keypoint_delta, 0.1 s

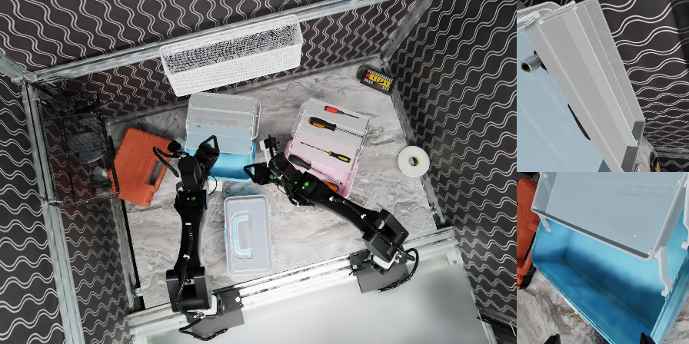R -20 1106 208, -72 61 33, 69 67 26, 47. L -157 1061 284, 20 43 88, 43 -85 32, 47. Camera 1246, 0 98 17, 100 0 0

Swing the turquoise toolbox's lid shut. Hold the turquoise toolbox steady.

R514509479514504530509503501 L516512526476505504510503495
